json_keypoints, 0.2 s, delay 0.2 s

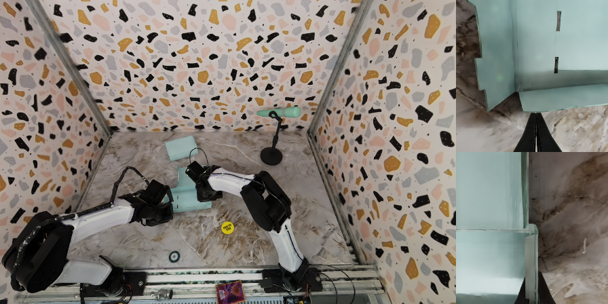R 321 -10 26, 26 2 -97, 12 -99 1, 5. L 227 157 28, 25 -22 -94, 14 -96 26, 0. Camera -142 -67 858, 66 -3 -75, -2 -100 1
{"right": {"points": [289.9, -12.8, 141.9, 319.2, 2.2, 25.8, 322.2, -23.0, 26.1]}, "left": {"points": [197.3, 183.8, 141.3, 228.8, 147.7, 30.9, 226.1, 166.8, 25.7]}}

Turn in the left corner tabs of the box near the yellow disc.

{"right": {"points": [289.8, -12.9, 141.8, 319.3, 0.4, 25.7, 321.9, -21.4, 25.9]}, "left": {"points": [226.5, 188.4, 137.5, 258.2, 152.3, 27.1, 255.7, 171.5, 21.9]}}
